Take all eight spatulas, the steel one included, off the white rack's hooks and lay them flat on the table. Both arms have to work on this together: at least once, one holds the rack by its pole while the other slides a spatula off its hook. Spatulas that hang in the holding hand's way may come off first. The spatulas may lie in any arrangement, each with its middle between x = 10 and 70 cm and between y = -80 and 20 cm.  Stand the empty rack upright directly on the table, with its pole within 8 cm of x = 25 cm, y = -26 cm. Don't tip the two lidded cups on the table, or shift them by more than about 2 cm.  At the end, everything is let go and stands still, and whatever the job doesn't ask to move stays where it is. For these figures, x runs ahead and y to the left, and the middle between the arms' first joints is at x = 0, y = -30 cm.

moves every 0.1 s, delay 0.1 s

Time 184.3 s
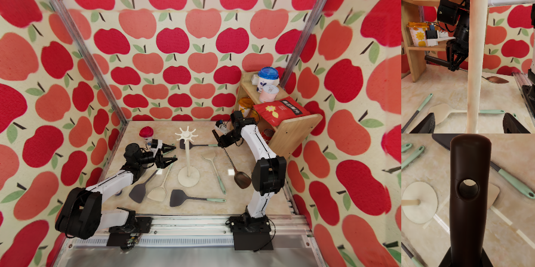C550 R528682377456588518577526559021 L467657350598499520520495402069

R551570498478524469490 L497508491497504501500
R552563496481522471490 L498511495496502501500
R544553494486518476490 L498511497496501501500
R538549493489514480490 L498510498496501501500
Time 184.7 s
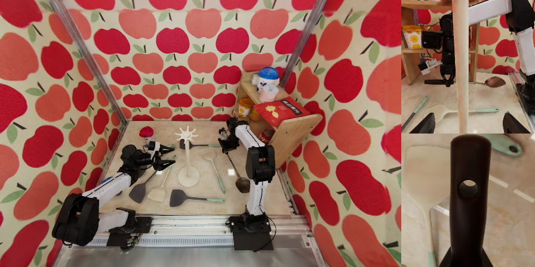C550 R539704380481598505591516537021 L467656347599499517517496401069

R527546490492509485490 L498508499497500501500
R519544489493506488490 L498505500
R514538489495504491490 L499504500
R512533490495503492490
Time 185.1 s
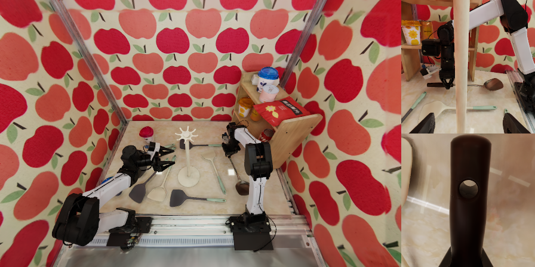C550 R544716380489599501595510529021 L466658347599500516516493402069

R511525490496502493490
R510520489495502493490
R510515487495501493490
R511513486494501493490
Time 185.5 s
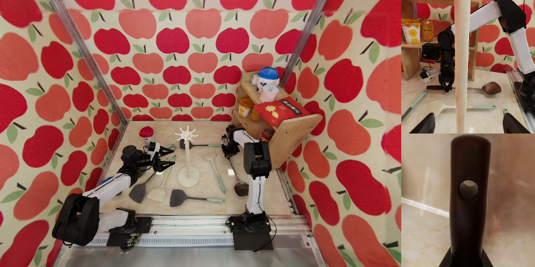C550 R544721381490599503596509528021 L466659347599500516516493402069

R511512484493501493490
R511511484493501493490
R511511483493501493490
R511511483493501493490
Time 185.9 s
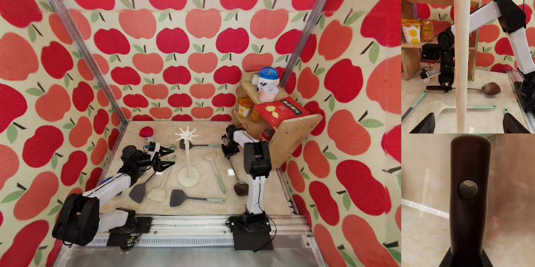C550 R545721382490599504596509528021 L466659347599500516516493402069

R509510485493501494490
R507506488495501496490
R504502492497501497490
R502499495
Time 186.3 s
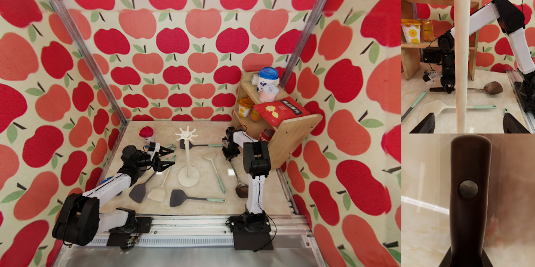C550 R547724379495600499596505527021 L466659347599500516516493402069

R500498498
R499497500
R499498500
R499498501
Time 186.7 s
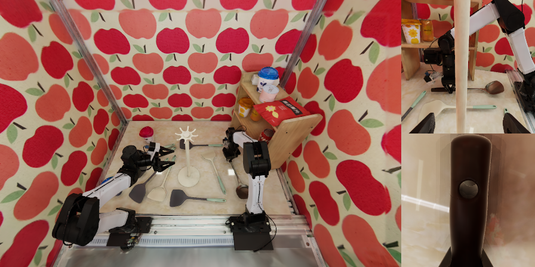C550 R548725377496600498596504526021 L466659347599500516516493402069

R499498501
R499498501
R499498501
R499498501
R499498501
R499498501
R499498501
R500498501
R500498501
R500498501
R500498501
R500498501500500500518
R500498501500500500518
R500498501500500500515
R499498504
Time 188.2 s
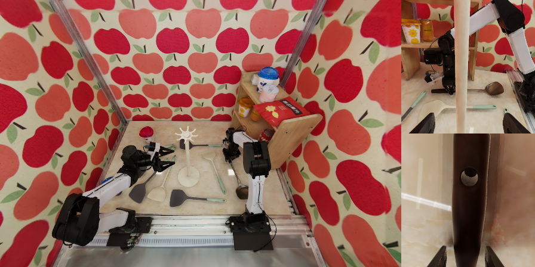C550 R548724376497600496596504526037 L466659347599500516516493402069

R499498506
R499498506
R499499506
R499499505
R500491504
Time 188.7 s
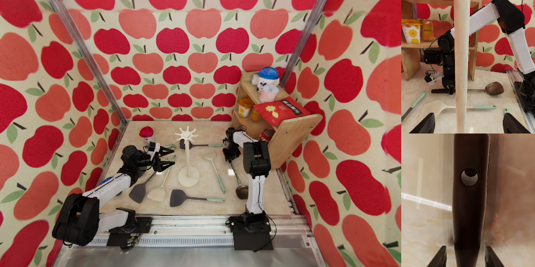C550 R548724377497600496596504526037 L466659347599500516516493402069

R500482503
R500464502501500500510
R500449498500500500510
R500444495499500500528
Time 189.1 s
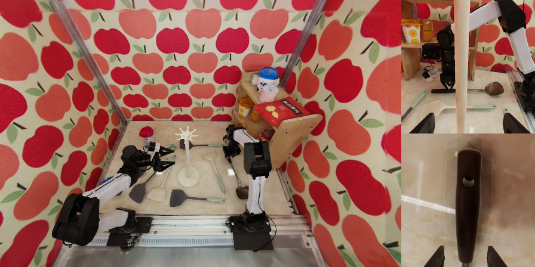C550 R547717379496600500596504526044 L466659347599500516516493402069

R501447491497500500523
R502470487494500500512
R502490485493500499500
R501503485492499499500
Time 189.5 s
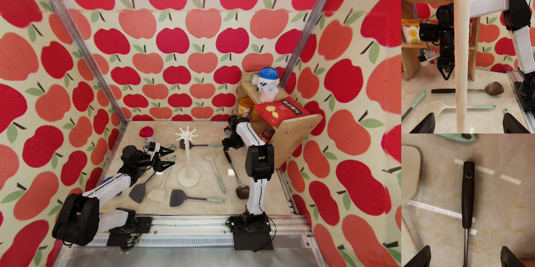C550 R547701381496600504596503526069 L466659347599500516516493402069

R501506489494499499500
R501505492496500500500
R501505495497500500500
R500505495497500500500
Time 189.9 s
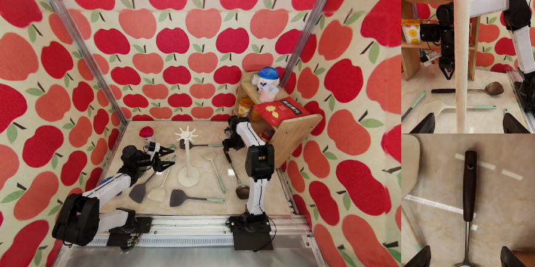C550 R548700379496600500596504526069 L466659347599500516516493402069

R500505496
R500505497
R500505498
R500505498
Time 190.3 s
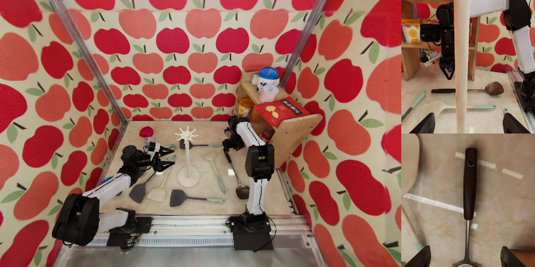C550 R548700378496600499596504526069 L466659347599500516516493402069

R500505499
R500504500
R499503500
R499503500
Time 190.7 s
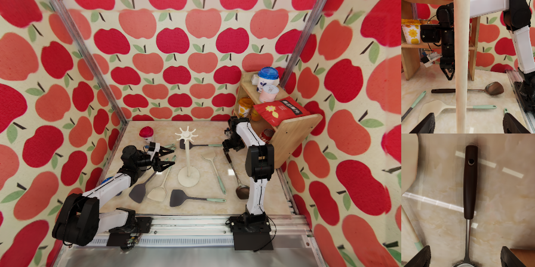C550 R548701378496600498596504526069 L466659347599500516516493402069

R499503500
R500502500
hold
hold
hold
